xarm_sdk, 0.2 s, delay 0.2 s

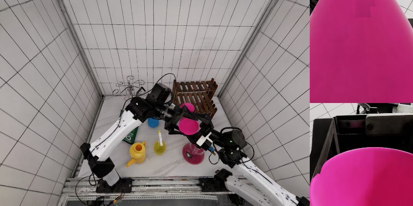R 188 -81 403, 37 88 30, 31 -42 85, 93. L 157 -69 429, -29 -89 -36, 28 -44 85, 80. Camera -117 84 894, 65 -2 -76, -1 -100 2
right.set_servo_cartesian([188.0, -80.6, 403.2, 70.7, -25.5, 166.0])
right.set_gripper_position(850)
left.set_servo_cartesian([157.4, -69.1, 429.3, 112.8, 21.9, -9.4])
left.set_gripper_position(729)

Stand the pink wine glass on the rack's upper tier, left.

right.set_servo_cartesian([185.2, -82.0, 416.8, 69.3, -23.8, 166.0])
left.set_servo_cartesian([156.5, -69.9, 430.7, 112.4, 21.7, -9.9])
left.set_gripper_position(350)
